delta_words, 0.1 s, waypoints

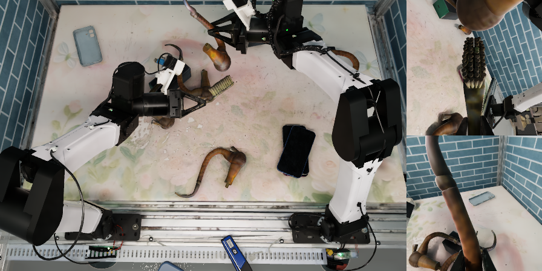R 18 612 503, -96 19 19, 21 7 98, 17. L -18 671 325, 95 28 16, 33 -86 -40, 14. Camera 843, -1 94 34, 100 1 0

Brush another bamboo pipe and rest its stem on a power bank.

R down 6 away 1 tipnear 1 cw 1 tipright 1 close 17 L down 3 tipaway 0 close 14
